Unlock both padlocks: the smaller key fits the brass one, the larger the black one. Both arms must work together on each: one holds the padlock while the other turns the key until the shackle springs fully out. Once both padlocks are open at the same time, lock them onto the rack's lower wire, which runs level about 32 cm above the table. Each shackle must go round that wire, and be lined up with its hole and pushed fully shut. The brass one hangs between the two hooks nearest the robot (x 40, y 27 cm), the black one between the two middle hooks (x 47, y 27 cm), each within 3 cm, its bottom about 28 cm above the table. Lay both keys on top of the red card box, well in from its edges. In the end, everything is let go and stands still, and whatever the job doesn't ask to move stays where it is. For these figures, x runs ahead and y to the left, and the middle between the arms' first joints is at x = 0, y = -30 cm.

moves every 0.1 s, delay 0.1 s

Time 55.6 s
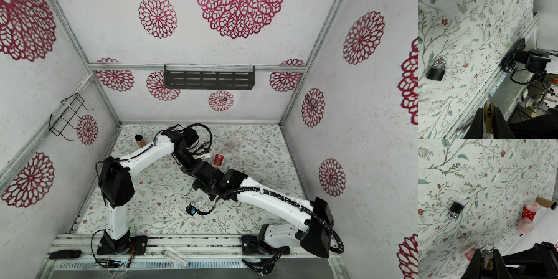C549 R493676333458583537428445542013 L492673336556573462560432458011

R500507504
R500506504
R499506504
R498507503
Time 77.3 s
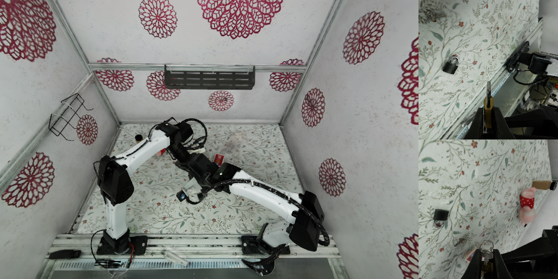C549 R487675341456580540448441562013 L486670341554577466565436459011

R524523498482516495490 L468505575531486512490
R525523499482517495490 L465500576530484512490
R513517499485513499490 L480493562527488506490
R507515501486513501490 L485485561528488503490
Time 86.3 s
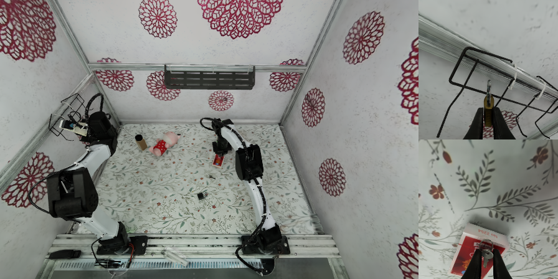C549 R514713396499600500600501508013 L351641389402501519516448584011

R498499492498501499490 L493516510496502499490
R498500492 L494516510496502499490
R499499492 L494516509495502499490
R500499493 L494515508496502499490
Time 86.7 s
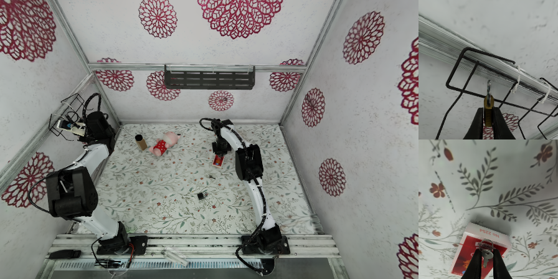C549 R514714395500600499600500508013 L348642389402501519515448584011

R500498494 L496515508495501499490
R500496496 L497515507495501499490
R500496496 L497515506495500499490
R500496496 L496514505495499499490
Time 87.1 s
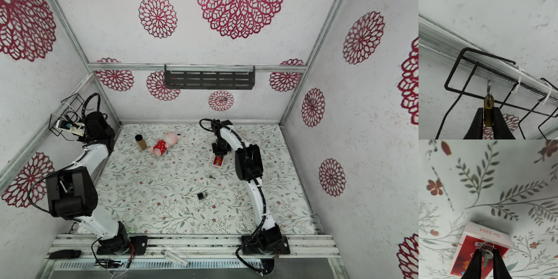C549 R514714394500600498600500508013 L348642390402501519516448584011

R500497496 L496513505495499499490
R499498497 L496511505495499499490
L496513505495499499490
L497514505495499499490
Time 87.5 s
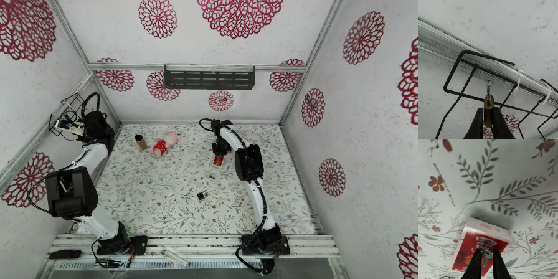C549 R514713393500600498600500507013 L348641390402501519516448584011

L497515505495499499490
L497515505495499499490
L497515505495499499490
L497515504495499499490
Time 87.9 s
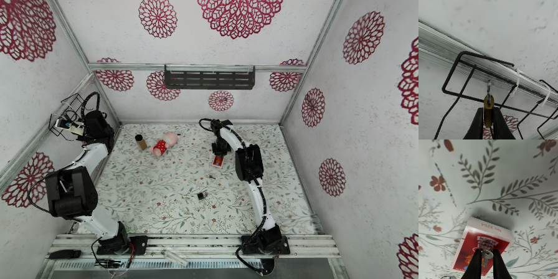C549 R513713393500600498600500507013 L348641390402501519516448584011

L497514503495499499490
L497513501495499499490
L497512500496499499490
L496511499496499499490
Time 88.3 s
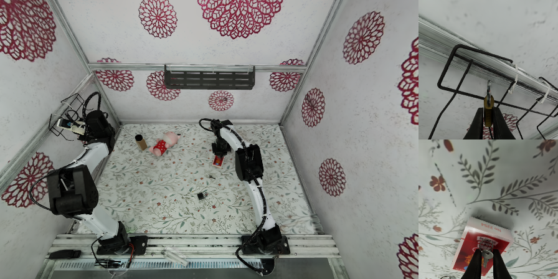C549 R513713393500600498600500507013 L348642391402502519516448584011

L497511499496499499490
R501501500499500500514 L501510499496500499490
R501501500499500500508 L505510498496500499490
R501501500499500500506 L509510497496501499490
L513511497496501499490
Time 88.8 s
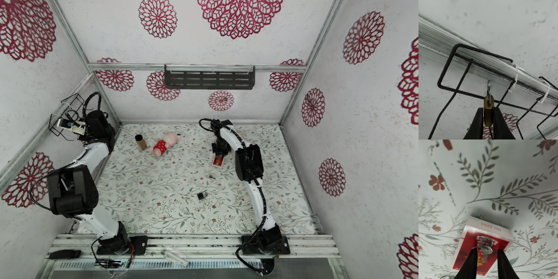C549 R513713393500600498600500507022 L348642391402502520516449584011

R500493501501500501500 L516511496497501500490
R499486502503500502500 L517508496
R498478502505500502500 L514502496
R498472502507499503500 L513496498503501501490
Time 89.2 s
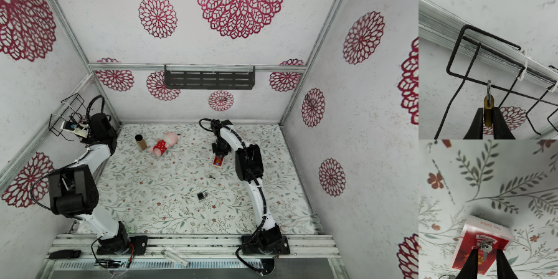C549 R514713393500600498600500507021 L349647390402504519515454587011

R493471488506498503540 L509494499504501501490
R489477475504497502540 L507494500504501501490
R485484469502496501526 L506493500504502501490
R479489468502496501506 L504493501504502501490
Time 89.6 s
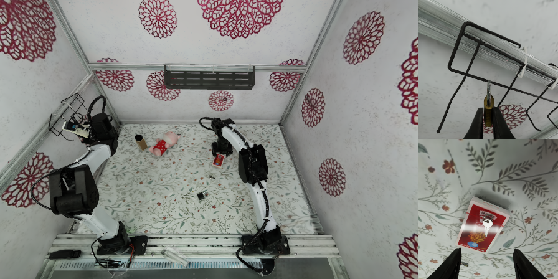C549 R513705387499600500600501509061 L350647390402504519515454588011

R478491468502496502500 L503493502504502501490
R482492469501497501500 L504493504504502501490
R482492468501498502500 L502493504504502501490
R482494467502498502500 L501491504504502501490
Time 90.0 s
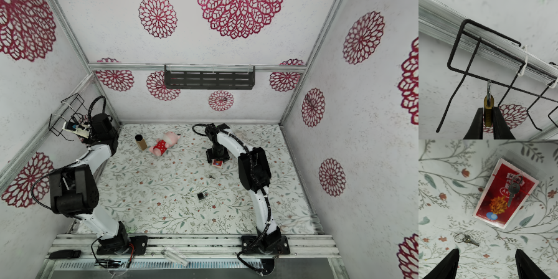C549 R507703375500600499599500515065 L350648390402504518515455588011

R483496467501498501500 L500489503505502501490
R482499466501498501500 L502487503505502501490
R481501466501498501500 L504486504505503501490
R483503467501498501500 L505486504505503501490
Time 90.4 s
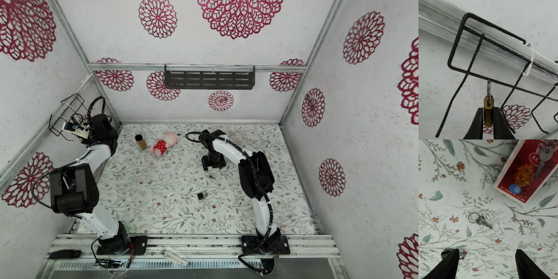C549 R502702363500600499598500519065 L349649390402505518514455588011

R483505466501498501500 L505486504505503501490
R482506468501498502500 L505486504505502501490
R484507470 L505486503505502501490
R487505481 L504488502505502501490
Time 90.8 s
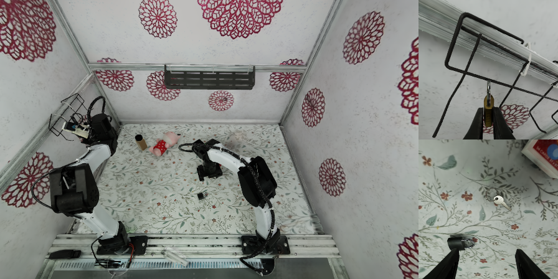C549 R497703350502600498597499524065 L349649391402505519515455588011

R489504485501501502500 L503490500504501501490
R490504487501500502500 L502492499503500501490
R491505485 L501494498
R492505485 L500495498
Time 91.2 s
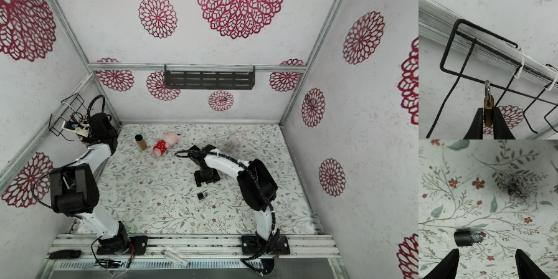C549 R494705345502600498597499525065 L349647392402504520516452586011

R492504488500500501500 L500497497
R494503491 L501498497
R494503492 L501498498
R495503491 L500499498
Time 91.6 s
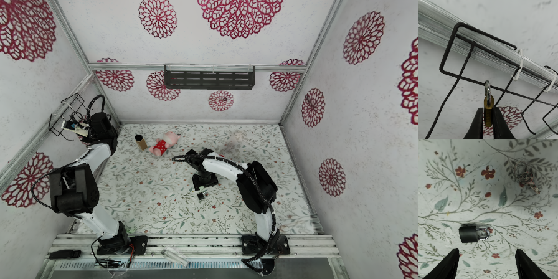C549 R492706341502600498596499526065 L349646392402503520516452586011

R495503490500500501500
R496502492
R497501495
R498501497
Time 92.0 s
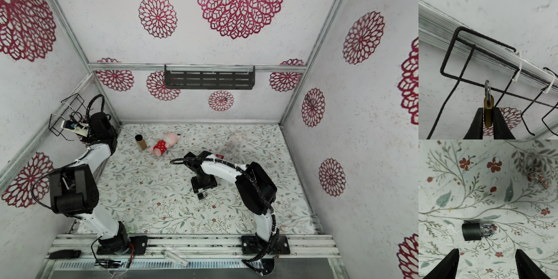C549 R491706339502600498596498527065 L349646391402503520516451586011

R498501498
R498501498
R498501498
R498500499
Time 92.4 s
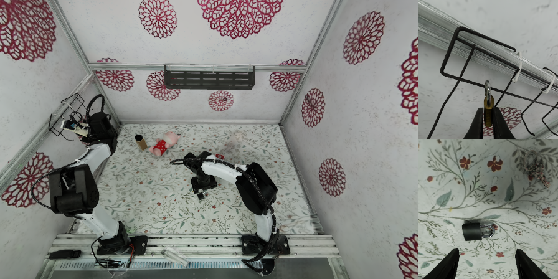C549 R491707338502600498596499527065 L349646391402503520516451586011

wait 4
L499501497500499500490
L497501495500497500490
L495501492500495500490
L495501489500493500490
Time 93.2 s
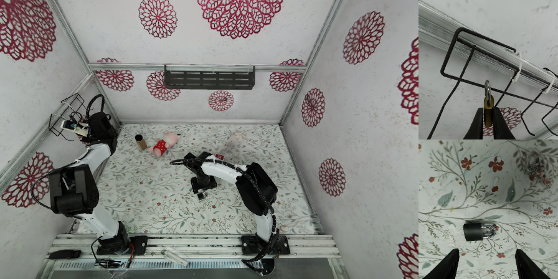C549 R491707338502600498596499526065 L349645391402503519516451586011

L494501486500492500490
L494501485500491500490
L494501488500493500490
L495502490500494500490
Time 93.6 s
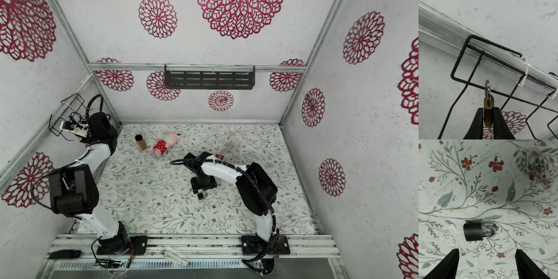C549 R491707338502600498596499526065 L348645389401502514511451587011

L495502491500495500490
L495502493500496500490
L494501496499498500490
L495501498499500500490
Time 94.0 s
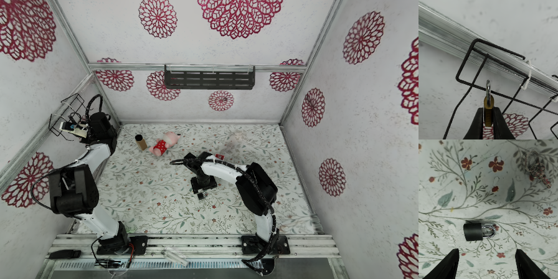C549 R491707338502600498596499526065 L348645388401502512510451587011

L495500501
L495500502499502499490
L495499503
L495500503
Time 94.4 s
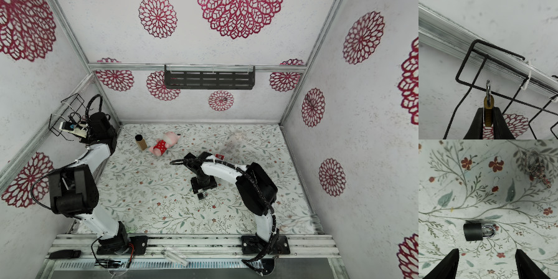C549 R491707338502600498596499526065 L348645388401502513510451587011

L495500502
L495500502
L495499502
L495499502
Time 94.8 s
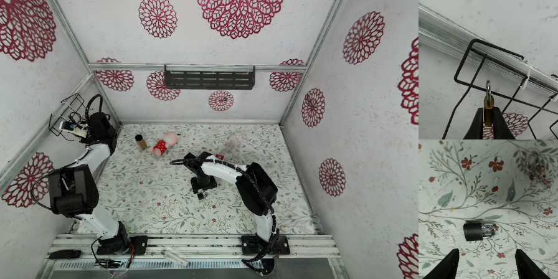C549 R491707338502600498596499526065 L348645388401502514511452587011

L495500501
L496501500
L496501500
L496501500
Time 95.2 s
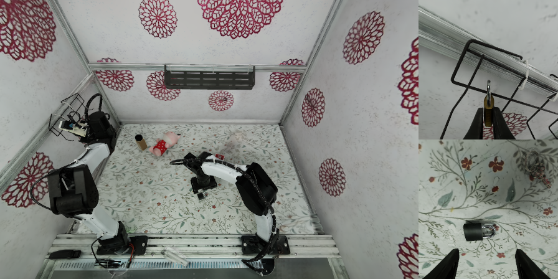C549 R491707338502600498596499526065 L348644389401503514511452587011

L497501500
L497500499
hold
L503499502
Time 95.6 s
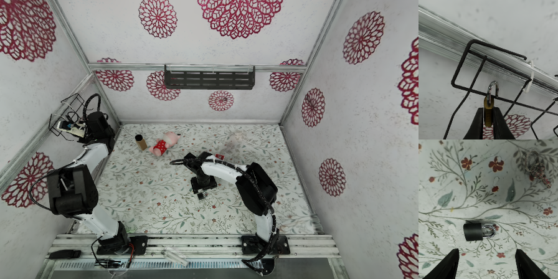C549 R491707338502600498596499526065 L346645388401504514511453588011

L504498503
L504499502
L502498502
L500498501
L497498500
L497498501
L496498501
L495498501
L495498500
L494498500
L494498499
L494498499
L495498499
L496498499
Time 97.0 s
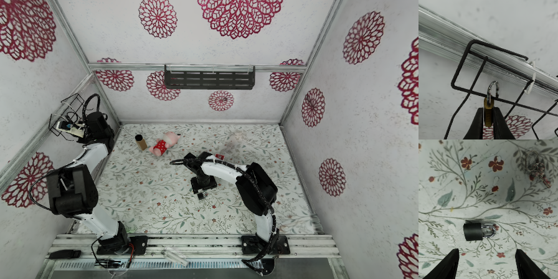C549 R491707338502600498596499526065 L346645388401504514511453588011

L496497499
L496497499
L497497500
L499497500
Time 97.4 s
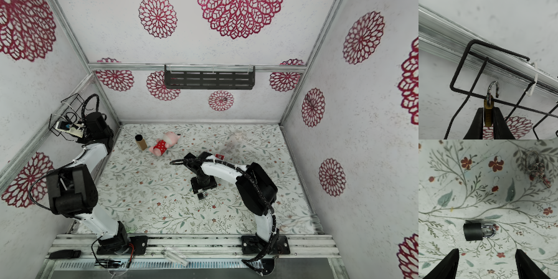C549 R491707338502600498596499526065 L345645388401504514511453587011

L501497500
L501497500
L500498501498501501490
L500500503495501502490
L500501504493501503490
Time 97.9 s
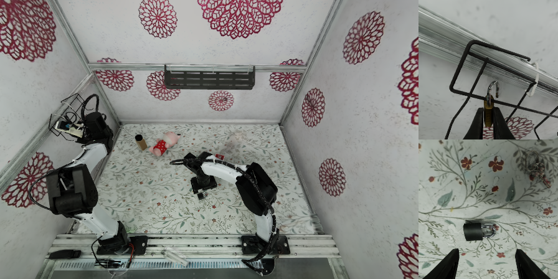C549 R491707338502600498596499526065 L344646388401504514511454588011

L500502504492501503490
L501504504491501503490
L501505504490502503490
L501506504487502503490
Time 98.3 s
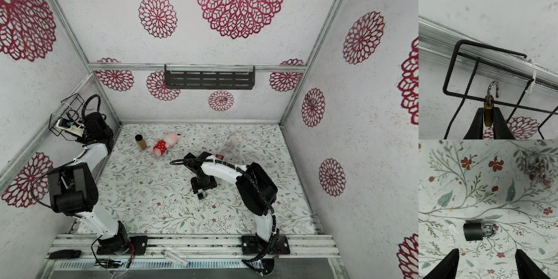C549 R491707338502600498596499526065 L344646389401502514512462592011

L501507503483502503490
L502507503480501504490
L502508502478501504490
L502509502477501504490
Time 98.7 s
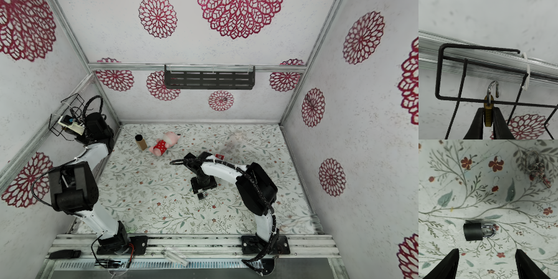C549 R491707338502600498596499526065 L343646389401500513513476596011

L503509502477501504490
L503509503482501503490
L504508504486502502490
L505506505491503501490
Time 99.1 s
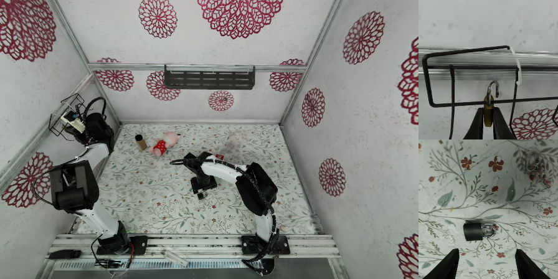C549 R491707338502600498596499526065 L343647388401498513513494599011

L506505506494503500490
L506505505496503500490
L506505505497503499490
L505505505498503499490
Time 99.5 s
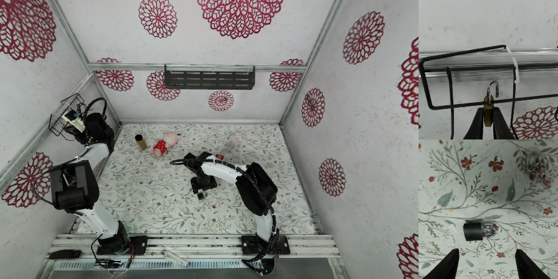C549 R491707338502600498596499526065 L343647388401498513513499599011

L505505505498503499490
L506506505498503499490
L506505505498503499490
L504505504498503499490
L503505504498502499490
L503505503
L502505501
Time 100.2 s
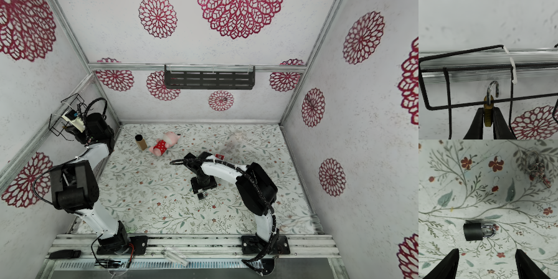C549 R491707338502600498596499526065 L343647389401498515515499599011

L501505500
L500504499
L500503499
L500502499
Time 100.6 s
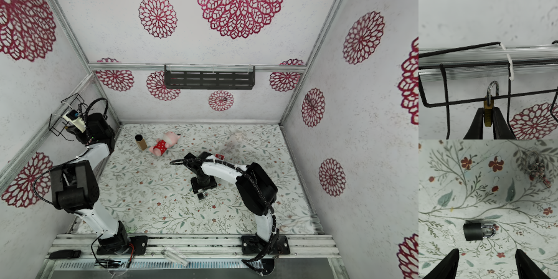C549 R491707338502600498596499526065 L344648389401499515515500599011

hold
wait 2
L502501500
L505501501500500500490
L509501504500502500490
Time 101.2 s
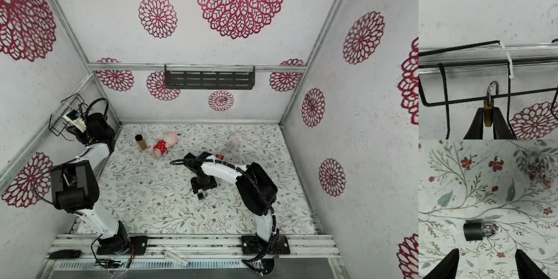C549 R491707338502600498596499526065 L344648389401499516516501599011

L511501505
L512501505500502501490
L513501504
L513501503
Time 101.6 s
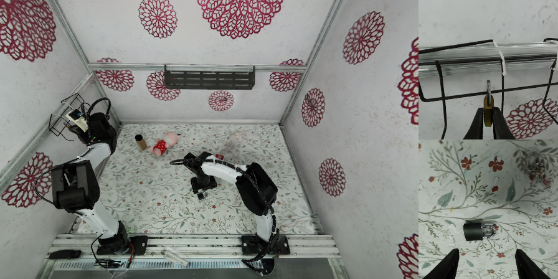C549 R491707338502600498596499526065 L346648390402499517517501598011

L514501502500500500490
L514501501
L513501500500499500490
L513500499500498501490
L513500499
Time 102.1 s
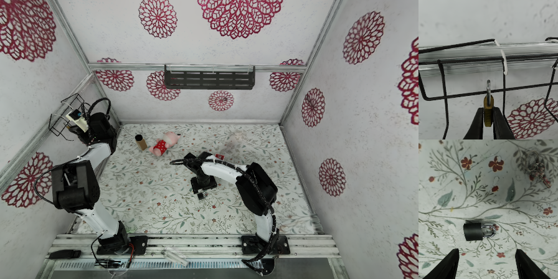C549 R491707338502600498596499526065 L346648390401499516516501599011

L513500499501498501490
L512500499
L510500498501498500490
L508500496501497500490
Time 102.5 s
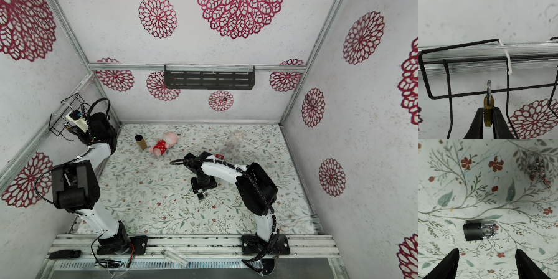C549 R491707338502600498596499526065 L346648389401499514514502599011

L505500495501496500490
L503500494501496501490
L503500495501497501490
L501500494501496500490
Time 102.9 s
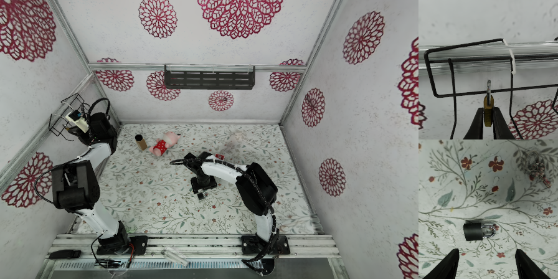C549 R491707338502600498596499526065 L346648388401499511511502599011

L498500493501496500490
L498500493501496500490
L497500493500496500490
L495500492500496500490
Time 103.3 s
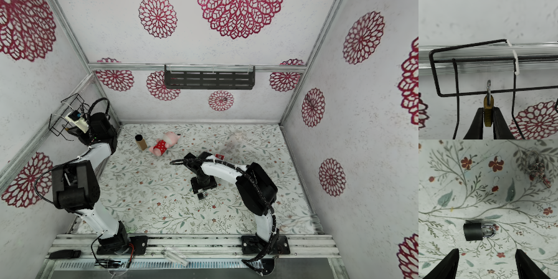C549 R491707338502600498596499526065 L346648387400499509509501600011

L495500492500496500490
L496500494500497500490
L497500494500497500490
L497500495
L497500495
L497500495
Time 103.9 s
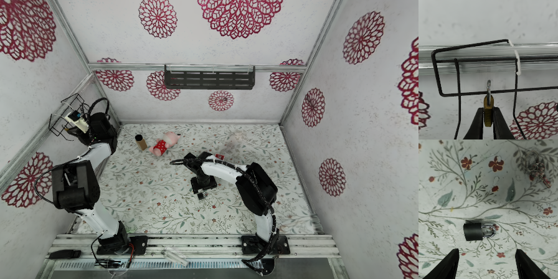C549 R491707338502600498596499526065 L345648386400499509509501600011

L497500495
L498500496
L498500497
hold
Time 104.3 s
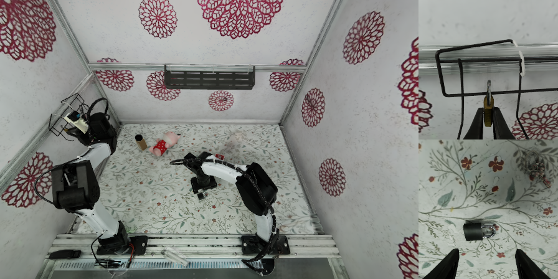C549 R491707338502600498596499526065 L345648386400499507507501600011

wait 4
R496506500501498501500 L500502501
R491512500502496503500 L500503502
R490518497502495502500 L499505503499501500490
R492524494501494501500 L499506503
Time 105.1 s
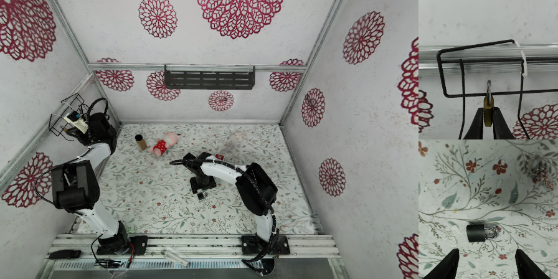C549 R489707339500600500596500528065 L345648385400499506506501600011

R497526493499494499500 L499507504
R500526494499495498500 L499508504498501500490
R501523496498497498500 L499508504
R503524496498498497500 L499509504
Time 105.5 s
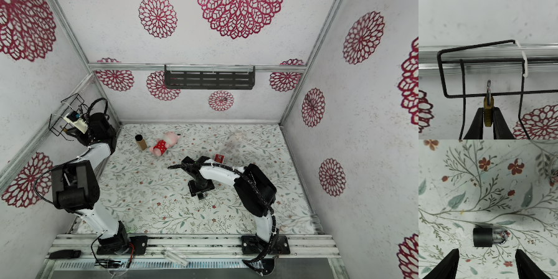C549 R487710337498600501595502532065 L345648385400499506506501600011

R504525496498498497500 L499509505
R506524496497498496500 L499509505
R506524495497498496500 L499510505
R506524496497498496500 L499510505
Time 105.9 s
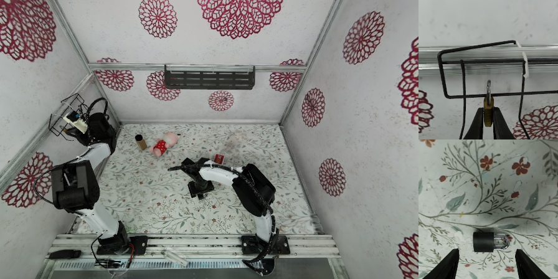C549 R487712337498600501595502532065 L344648385400499506506500600011

R507523495497499496500 L500510505
R508523494497499496500 L500510505497501500490
R508521494497499496500 L500508504497501500490
R507519495497499496500 L500505502
